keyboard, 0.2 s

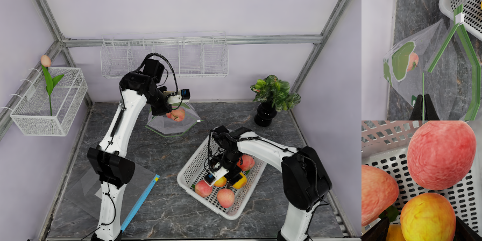R 165 817 373, -17 97 -19, -64 4 76, 86. L -48 605 571, 37 85 38, 12 36 -93, 1. Camera 872, 0 77 64, 100 0 0

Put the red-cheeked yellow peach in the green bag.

R> a1 f2 L> x1
